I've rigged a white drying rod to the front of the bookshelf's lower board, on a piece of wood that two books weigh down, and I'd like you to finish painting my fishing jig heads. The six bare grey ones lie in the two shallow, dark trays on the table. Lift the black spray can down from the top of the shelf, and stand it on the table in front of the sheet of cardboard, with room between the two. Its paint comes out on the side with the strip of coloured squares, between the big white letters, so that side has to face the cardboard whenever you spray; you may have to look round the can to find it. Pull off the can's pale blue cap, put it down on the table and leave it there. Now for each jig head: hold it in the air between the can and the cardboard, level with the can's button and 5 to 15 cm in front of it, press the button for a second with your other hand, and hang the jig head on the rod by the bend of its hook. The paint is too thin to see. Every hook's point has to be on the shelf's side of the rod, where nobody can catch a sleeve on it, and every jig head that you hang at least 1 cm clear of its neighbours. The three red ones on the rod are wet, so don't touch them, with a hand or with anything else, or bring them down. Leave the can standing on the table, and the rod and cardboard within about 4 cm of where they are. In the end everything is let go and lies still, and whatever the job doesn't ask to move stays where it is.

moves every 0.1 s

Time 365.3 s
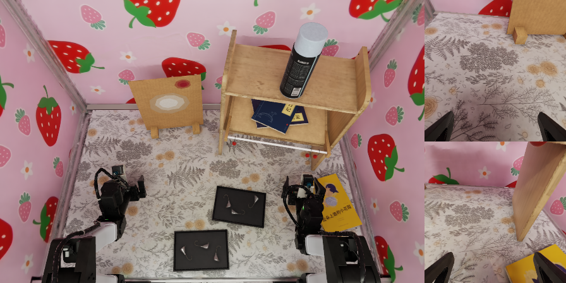C561 R584747345513530594599488490096 L424755350500553585600495503095

R499496488499501500500
R498493476498501500500
R496473467500502499500
R495456466502502499500
R494447470502502499500
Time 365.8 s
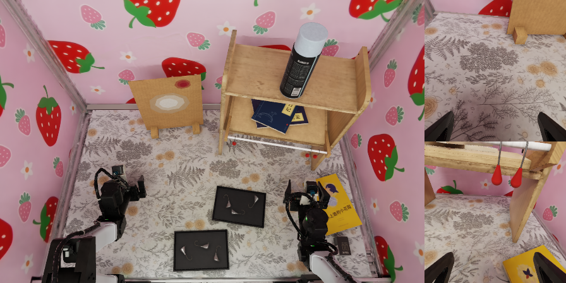C561 R582733336513521597599488489096 L424755350500553585600495503095

R496454472498502500500
R494461481493501500500
R493459486493500501500
R490457494493499501500
R488453499495498501500
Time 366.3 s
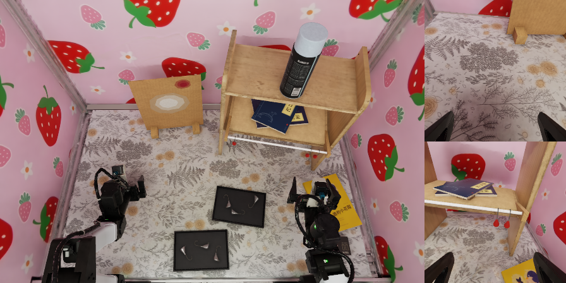C561 R579708330511516598599489491096 L424755350500553585600495503095

R486448507497497502500
R485445511499496502500
R483444517500495503500
R481443519501494503500
R479440520502493503500
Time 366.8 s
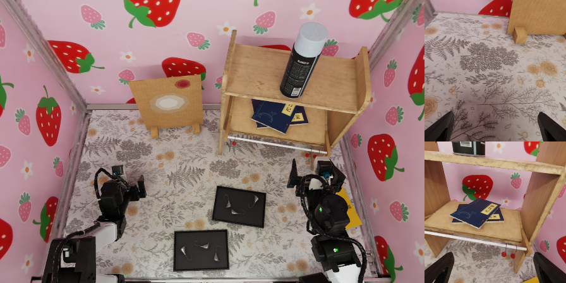C561 R573685337506516599599490496096 L424755350500553585600495503095

R477438520503493504500
R476438518503492504500
R476438517503491505500
R477436516504490505500
R476436516505490505500
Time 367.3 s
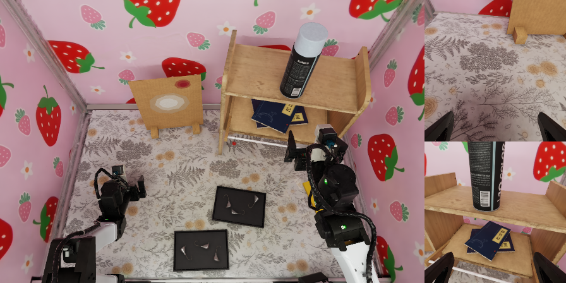C561 R565660347497511599600494504096 L424755350500553585600495503095

R477439521505491505500
R478441526506491505500
R484461518504494504500
R490482508501495503500
R495496499499497502500
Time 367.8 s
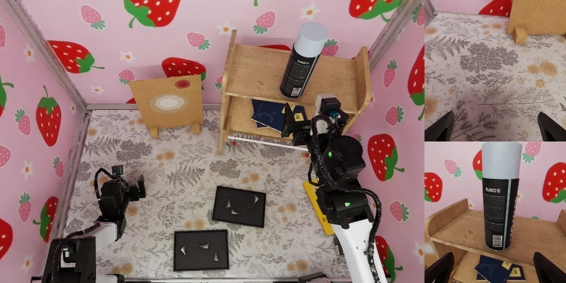C561 R560644355490505599599497510096 L424755350500553585600495503095

R496496497
R497493498
R497492498
R498492498
R498495499
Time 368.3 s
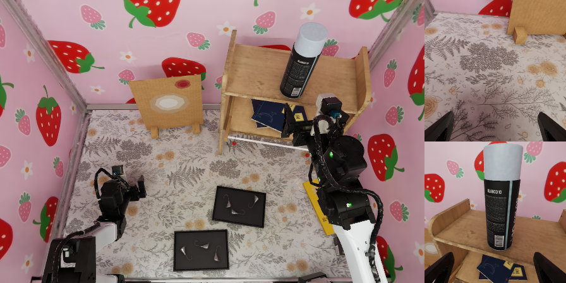C561 R560642354488505599599498512096 L424755350500553585600495503095

R498499500
hold
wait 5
R502499514501503500500
R504499528502505500500
R504501541502507500500
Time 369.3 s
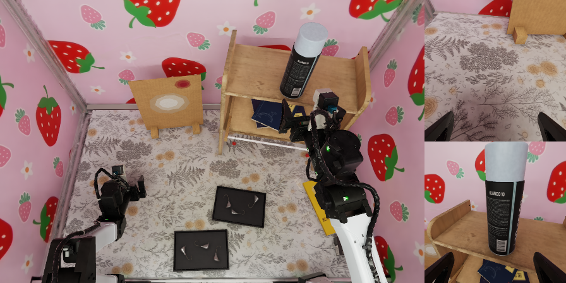C561 R558643359488505599599498512096 L424755350500553585600495503095

R505502545501507500500
R508499542502508500500
R510493529503507500500
R511490523504506500500
R511488520504505500500
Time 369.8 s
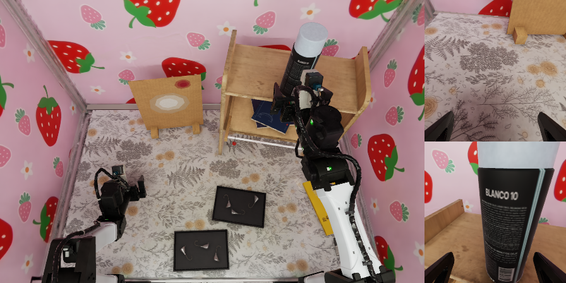C561 R556646374491507599600498509096 L424755350500553585600495503095

R511489521504505500500
R511493520503504500500
R510497517502504500500
R510497513502504500500
R509496511502503500500
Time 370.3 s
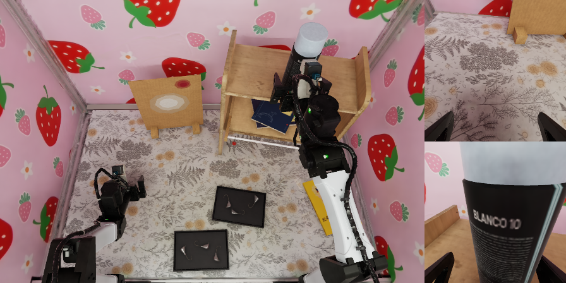C561 R557645381493506600600498507096 L424755350500553585600495503095

R509495511502503500500
R509495512502503500500
R509497512
R509498508
R509499505
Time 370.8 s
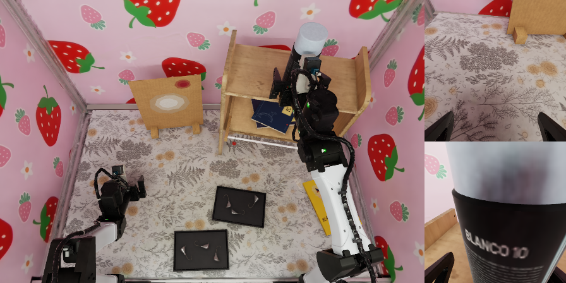C561 R557645384494505600600498506096 L424755350500553585600495503095

R509498503
R509498502
R509498502
R509498502501502499460
R508498502501502499460
R503498502501500499477
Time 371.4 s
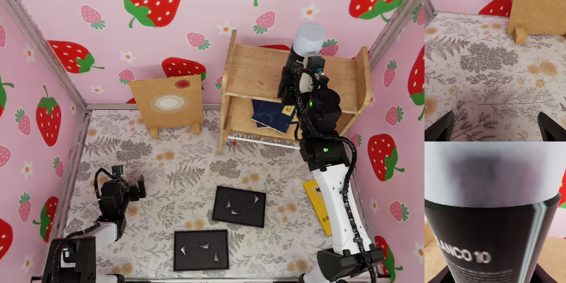C561 R559645385496505600600498504069 L424755350500553585600495503095

R499498501501500499487
R499498501501500499487
R499498501501500499487
hold
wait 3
R500492499503500500490
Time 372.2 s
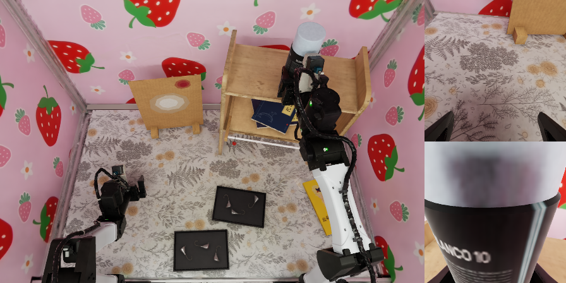C561 R559645385496505600600498504069 L424755350500553585600495503095

R500486498505500500490
R501476496508500501490
R501467494510500501490
R501460488512500502490
R501453481513500502490
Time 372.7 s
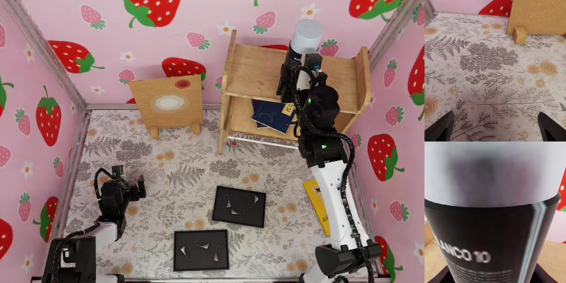C561 R559644387496504600600495504069 L424755350500553585600495503095

R495451465513497503490
R488450453512495504490
R484450447512493504490
R489450450512495504490
R488451448513493505490
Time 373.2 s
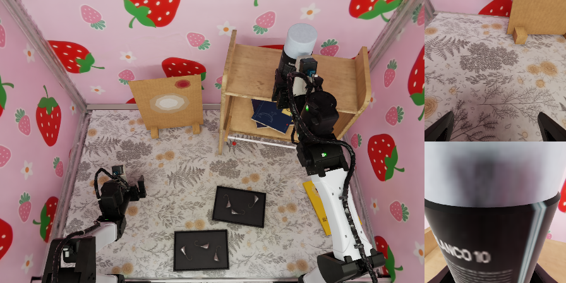C561 R553641380491504599599495510069 L424755350500553585600495503095

R484458447512492506490
R476466444511489506490
R478464451512490506490
R477466454513489507490
R477467456514488507490
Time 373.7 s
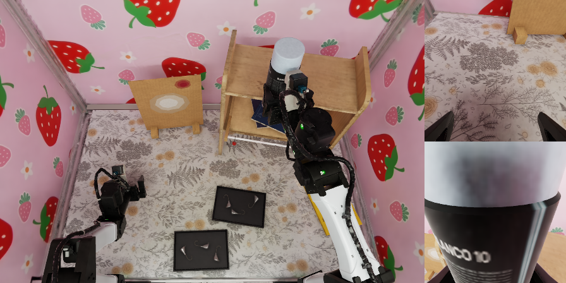C561 R544643369480505598598494520069 L424755350500553585600495503095

R472472453513486508490
R479467459514489508490
R479469465514489509490
R480473470515490510490
R476481471514489510490
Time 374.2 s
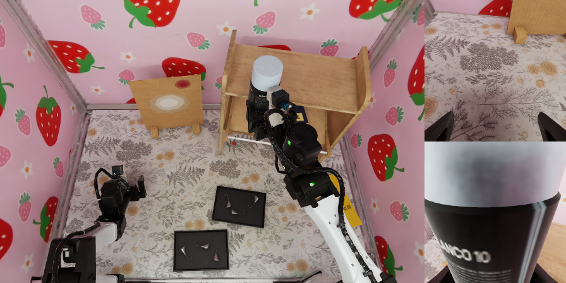C561 R532650363467505594594494533069 L424755350500553585600495503095

R480477473513490510490
R480477477514490511490
R482476480515491512490
R478481482515491513490
R482477482514492512490
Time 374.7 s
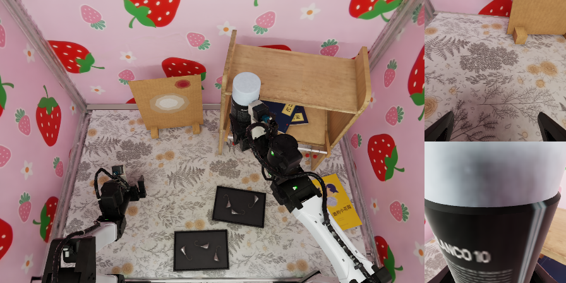C561 R522662361458506590590495542069 L424755350500553585600495503095

R482477484514492512490
R481481488514492512490
R477490491513491512490
R480491492511492511490
R479494492510492510490
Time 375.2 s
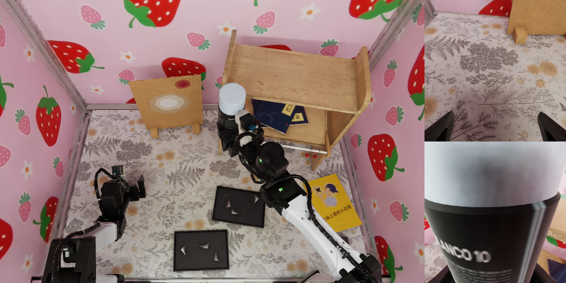C561 R513671362451502587587496549069 L424755350500553585600495503095

R479493491511491511490
R476493490513491512490
R481486489512492512490
R480488489511492511490
R480487488511491511490
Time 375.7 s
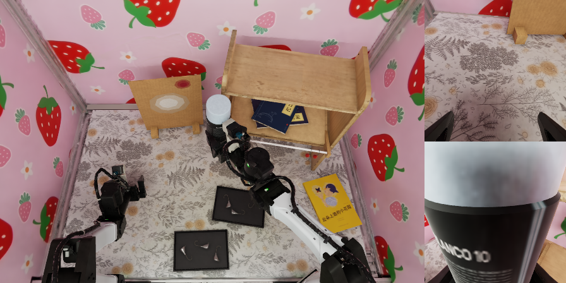C561 R505683363444501583583496556069 L424755350500553585600495503095

R477491488511490511490
R481488488510491510490
R479492487508491509490
R477493487508490510490
R473495486509489510490
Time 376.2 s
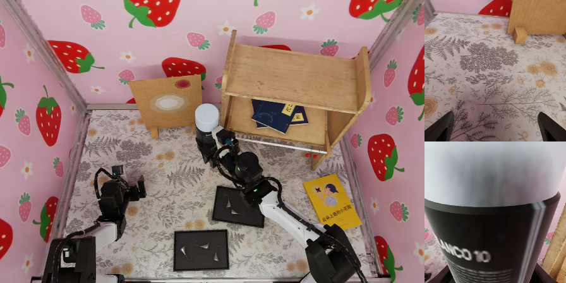C561 R496693363437500578578496563069 L424755350500553585600495503095

R479490487508491510490
R478492486507490509490
R476490485508490509490
R472492485508488509490
R477488485508490509490
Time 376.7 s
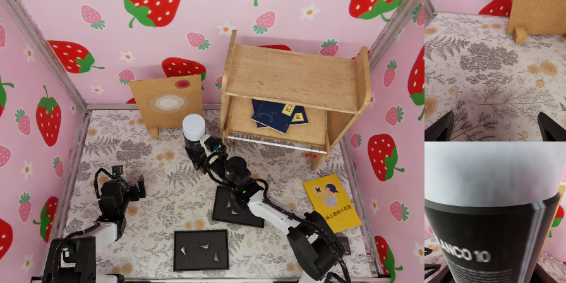C561 R486706361429503571571496571069 L424755350500553585600495503095

R476490484507490508490 L500501499
R475488485507490508490 L501502499499500500500
R472490485507489508490 L501503498
R476485487507490508490 L500503498
R475485487507490508490 L498503495496499497500
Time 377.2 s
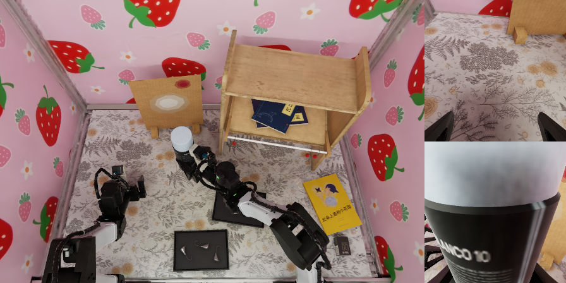C561 R478720358423509563563498578069 L424755350500553584600495503095

R473481488507490509490 L496502492493499494500
R469482488508489510490 L495501490490499492500
R474477488508491510490 L495496493493499493500
R474482486507490509490 L491490486494498492500
R474485486507490509490 L486489475493497490500
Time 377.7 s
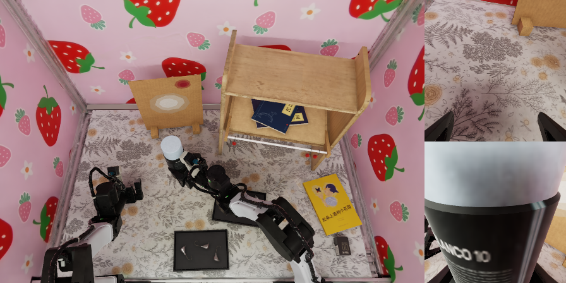C561 R469730355417512555555499583069 L421755346501561580599489506095

R471488487507490509490 L479486466492495488500
R476482488507491509490 L486491471493497490500
R476485487506491509490 L496490478492495490500
R476486488507491509490 L502485486491493489500
R473490488507491509490 L500472491493489489500
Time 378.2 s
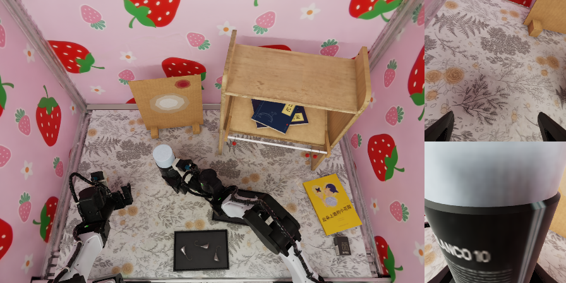C561 R461742352413515547548500588069 L415748338501565576597480516095

R478485489507492509490 L497471497496490492500
R481486489506493509490 L502470499495489494500
R484483491507494510490 L508473500492488494500
R484483493508495510490 L512465503491487495500
R486481494507496510490 L512459504492484496500
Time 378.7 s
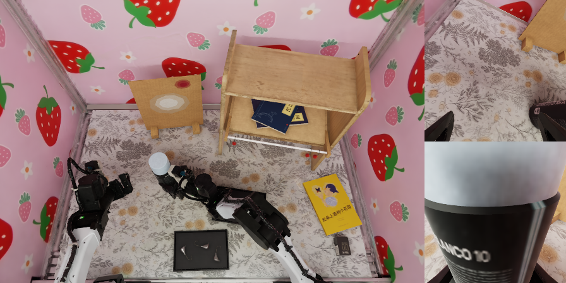C561 R457751350411515543543501590069 L418733341498567574593474527095

R489482494506496509490 L512462500491483496500
R491486494505497508490 L514469496488482496500
R493486494504497507490 L507484492488485497500
R493489494503497506490 L509485491488484499500
R494493494502497504490 L512484489487482500500
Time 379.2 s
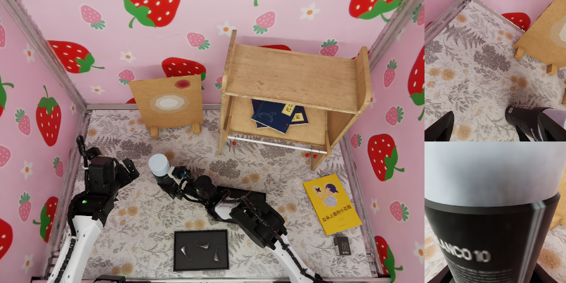C561 R456752350410510543543499590069 L426719344491573568587472542095

R494497494501497504490 L518475492487481500500
R494500494501498503490 L524477494487481501500
R495502494500498502490 L522486493485480501500
R495504494 L520497490483481502500
R495504494 L510502488485484503500
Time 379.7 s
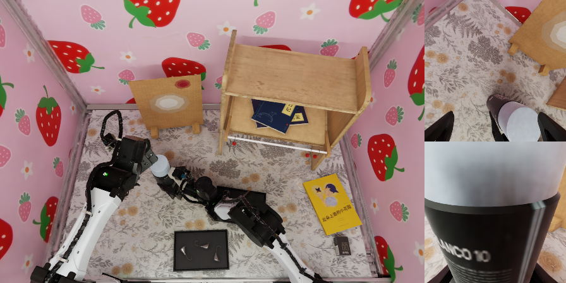C561 R456752350410507542542498591069 L441710347484581556579476557095

R495504494 L505502486488486504500
R496504494498498500490 L503499486490488504500
R496504494498498500490 L505497490492491504500
R496504494498498500490 L505498492493492504500
R496504494 L502499491493493504500
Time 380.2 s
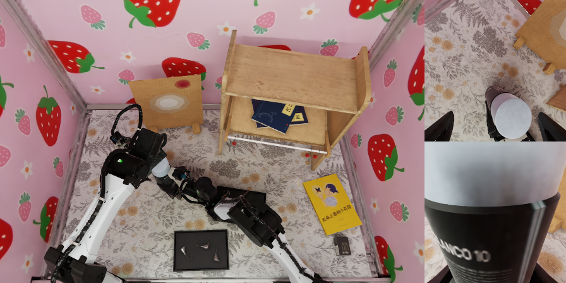C561 R455752350410506542542498591069 L447709346479585547573481566095

R497504495 L500499491494494504500
R497504495 L500498492495495504500
R498504495 L500498493495495504500
R498504496 L502498494495496504500
R499504497 L499500494496496504500
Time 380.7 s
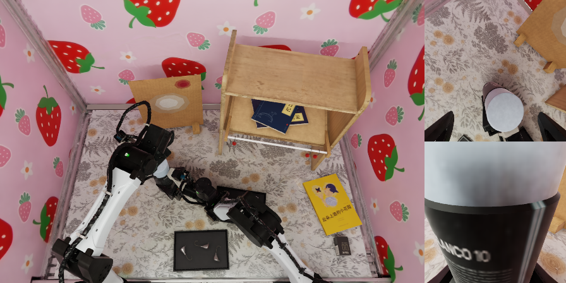C561 R455752349409506542542498591069 L450708347478587544570483569095

R500504498 L496501493496497504500
R500503498 L493501493497498505500
R500503498 L493500494497498505500
R500503498 L494500495498498504500
R500503498 L494500495498498504500
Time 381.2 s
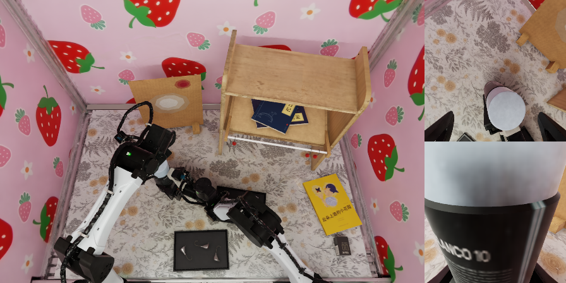C561 R455752349409506542542499591069 L450709346476587542569485571095

R500503498 L495500496498499504500
R500503499 L497499497499499503500
R500503498 L498499499
R500503498
R500503499
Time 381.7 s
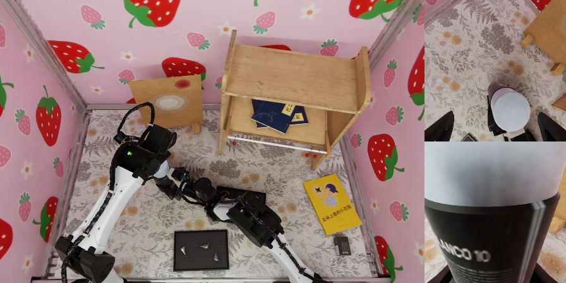C561 R455752349409506542542499591069 L448709345473587541569488572095

R500503499
R500503499
R500503499
R500503499
R500503499
R500503499
R500503499
R500503499
R500503499
R500503499
R500503499
R500503500
R500503499
R500503500
R500502500
R500503500 L509507503501500499500
R500502500 L518514506502499498500
R500502500 L526525508502499498500
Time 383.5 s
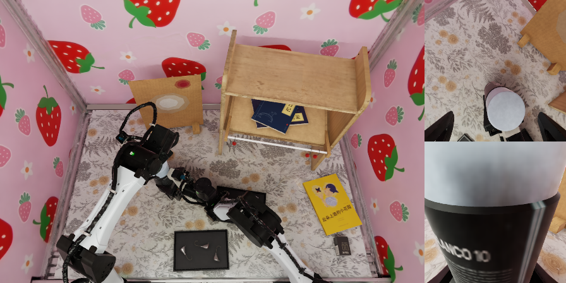C561 R455752349409506541541499591069 L452709346474587543569485571095

R500502500 L527533508501500499500
R500502500 L523535507
R500502500 L513524506501500500500
R500502500 L503520505
R500502500 L496518503500499501500
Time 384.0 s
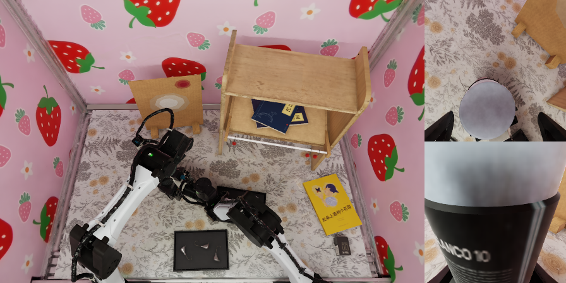C561 R455752349409506541541499591069 L459720348476587543569485571095

R500502499 L493518502
R500502500 L494515501499500502500
R500502500 L492515501
R500502500 L491514500498500503500
R500502500 L491513500498500503500
